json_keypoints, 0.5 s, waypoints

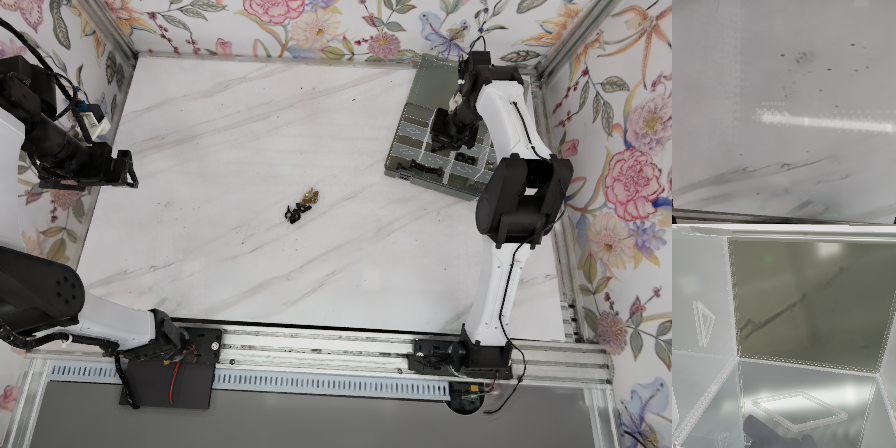R 487 -265 44, 5 16 -99, -26 -95 -17, 17. L 280 403 198, -1 0 -100, 10 -100 0, 95. Camera 30 -35 792, 31 1 -95, 5 -100 0
{"right": {"points": [480.8, -283.6, 162.8, 491.8, -247.2, 47.5, 482.1, -282.1, 41.4]}, "left": {"points": [281.5, 402.9, 317.9, 285.7, 345.6, 198.0, 274.5, 459.6, 197.8]}}

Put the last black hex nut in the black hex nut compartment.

{"right": {"points": [480.3, -279.4, 154.2, 487.1, -252.2, 37.1, 481.4, -271.1, 34.1]}, "left": {"points": [281.9, 402.9, 317.7, 286.0, 345.4, 197.8, 274.8, 459.5, 197.6]}}
